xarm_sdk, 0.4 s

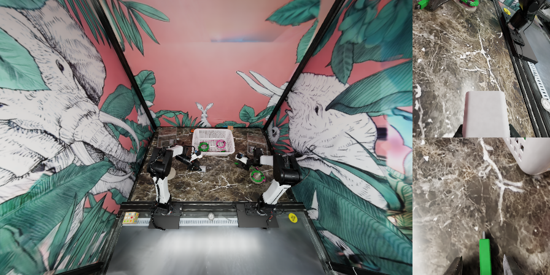R 321 -215 17, 26 65 -71, 93 -36 1, 37. L 246 94 99, -33 -86 -40, -85 9 51, 35. Camera -119 63 900, 63 -1 -77, 0 -100 2
right.set_servo_cartesian([321.4, -215.3, 16.9, 179.1, -44.7, 69.4])
right.set_gripper_position(334)
left.set_servo_cartesian([245.7, 93.7, 99.2, 127.7, -49.7, -51.5])
left.set_gripper_position(312)

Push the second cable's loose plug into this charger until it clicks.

right.set_servo_cartesian([319.7, -210.7, 14.1, 180.3, -46.0, 69.6])
right.set_gripper_position(341)
left.set_servo_cartesian([245.6, 93.6, 99.4, 127.6, -49.7, -51.4])
left.set_gripper_position(162)
